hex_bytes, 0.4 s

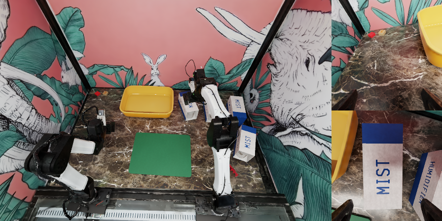R 165 726 625, -8 92 38, 98 -1 22, 95. L -375 791 523, -20 40 90, 97 23 11, 95. Camera 878, 0 80 60, 100 0 0

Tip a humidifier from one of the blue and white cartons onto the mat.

805800808808807806000800800800800800800000
